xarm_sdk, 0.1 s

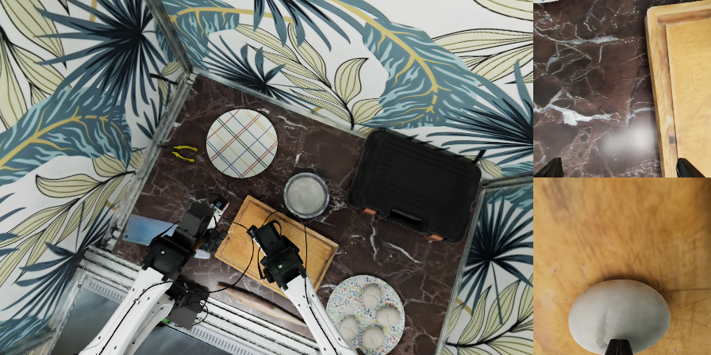R 249 61 66, -1 0 -100, 96 -29 -1, 0. L 247 283 111, 30 -5 -95, -20 -98 -2, 79. Camera 331 141 909, 14 6 -99, 42 -91 0
right.set_servo_cartesian([248.5, 60.9, 66.0, -179.4, 0.1, 73.2])
right.set_gripper_position(0)
left.set_servo_cartesian([246.8, 282.7, 110.7, -178.9, -17.9, -12.1])
left.set_gripper_position(737)

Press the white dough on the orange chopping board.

right.set_servo_cartesian([242.2, 51.9, 34.1, -177.9, 4.6, 73.9])
left.set_servo_cartesian([247.7, 285.4, 113.5, -179.9, -19.8, -11.3])
left.set_gripper_position(744)
